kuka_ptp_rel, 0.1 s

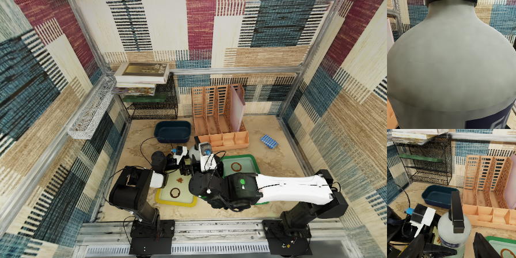R joints 89 94 95 -39 70 36, 171 79 360, 94 25 -23, 26 -97 0, 56. L joints -11 87 20 76 72 -9, 252 96 193, 14 -99 4, -99 -14 3, 66. Camera -160 91 882, 66 3 -75, 1 -100 -3

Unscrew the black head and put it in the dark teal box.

R: PTP_REL {A1 -0.03, A2 -0.04, A3 -0.02, A4 0.02, A5 -0.01, A6 -0.06}
R: GRIP(54.5)
L: PTP_REL {A1 0.05, A2 -0.26, A3 0.04, A4 -0.75, A5 0.33, A6 0.25}
L: GRIP(26.0)
